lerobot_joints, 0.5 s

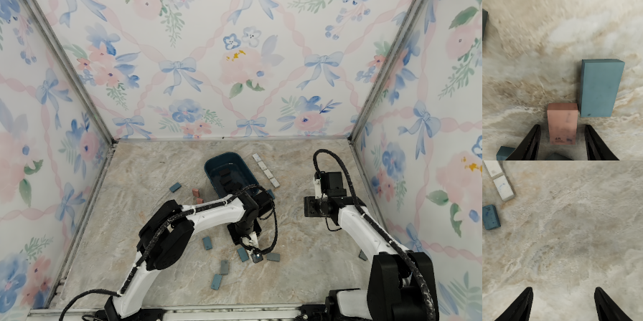R joints 2 78 47 -29 1 2, 327 -297 101, 49 0 -87, 0 -100 0, 63. L joints -54 129 98 -59 -1 104, 252 -42 15, 0 0 -100, -37 93 0, 42. Camera -113 -22 907, 63 -2 -78, -2 -100 0
{"right_j1.pos": 2.3, "right_j2.pos": 77.9, "right_j3.pos": 46.9, "right_j4.pos": -29.2, "right_j5.pos": 1.0, "right_j6.pos": 1.7, "right_grip.pos": 70, "left_j1.pos": -53.8, "left_j2.pos": 129.2, "left_j3.pos": 98.4, "left_j4.pos": -58.7, "left_j5.pos": -0.9, "left_j6.pos": 103.6, "left_grip.pos": 47}

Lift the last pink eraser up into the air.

{"right_j1.pos": 2.3, "right_j2.pos": 77.9, "right_j3.pos": 46.9, "right_j4.pos": -29.2, "right_j5.pos": 1.0, "right_j6.pos": 1.7, "right_grip.pos": 70, "left_j1.pos": -53.8, "left_j2.pos": 129.1, "left_j3.pos": 98.7, "left_j4.pos": -59.2, "left_j5.pos": -0.9, "left_j6.pos": 103.6, "left_grip.pos": 12}
